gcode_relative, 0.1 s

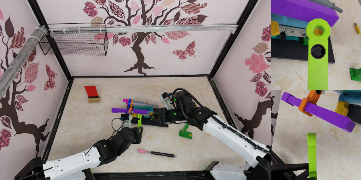R 250 -40 219, 25 76 -60, 25 -65 -71, 44. L 218 41 155, 69 -53 -49, -24 -80 55, 27. Camera -126 64 894, 64 -1 -77, -3 -100 0

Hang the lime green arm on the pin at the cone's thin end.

T1 G91 G1 X1.0 Y1.7 Z-0.7 A0.1 B-0.2 C0.0 S43.7
T2 G91 G1 X1.8 Y-1.9 Z-0.5 A-0.3 B0.0 C-0.1 S0.0
